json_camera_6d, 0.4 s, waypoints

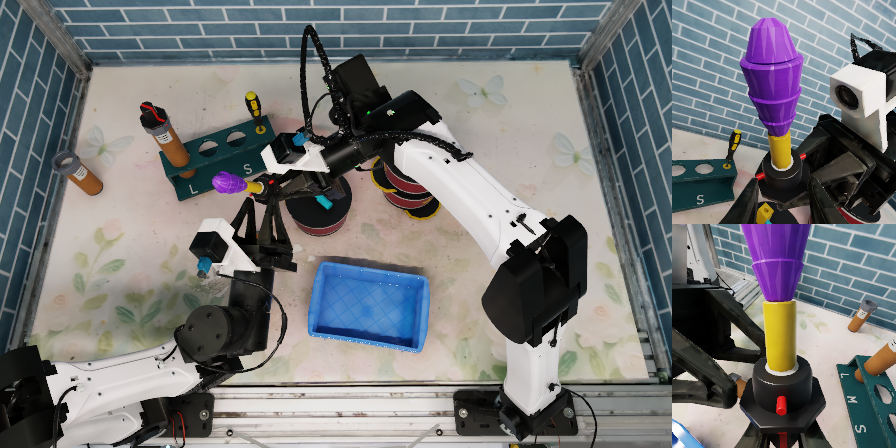R -91 -49 672, -86 45 25, -40 -89 23, 20. L -105 -25 641, 8 -98 19, 91 -1 -41, 38. Camera 845, -1 -37 -93
{"right": {"position": [-0.091, -0.049, 0.672], "rotation": [-0.325, -0.099, -0.940, -0.399, -0.887, 0.231], "gripper": 0.020}, "left": {"position": [-0.105, -0.025, 0.641], "rotation": [-0.402, -0.209, -0.892, 0.912, -0.009, -0.409], "gripper": 0.038}}

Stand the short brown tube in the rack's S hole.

{"right": {"position": [-0.088, -0.053, 0.678], "rotation": [-0.357, -0.091, -0.930, -0.375, -0.898, 0.232], "gripper": 0.008}, "left": {"position": [-0.142, 0.010, 0.626], "rotation": [-0.357, -0.208, -0.911, 0.932, -0.150, -0.331], "gripper": 0.038}}
